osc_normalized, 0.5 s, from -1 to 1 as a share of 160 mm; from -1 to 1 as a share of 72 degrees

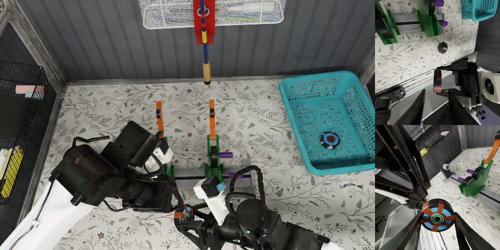R 163 41 239, 29 89 -35, 76 -44 -49, 58. L 182 76 288, 0 -48 -88, -16 -87 47, 38. Camera -16 -7 924, 53 7 -85, 2 -100 -7

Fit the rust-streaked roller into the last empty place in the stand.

[0.000, 0.000, 0.000, -0.001, -0.002, 0.001, -0.18, 0.005, -0.069, -0.144, 0.003, 0.004, 0.002, 0.15]
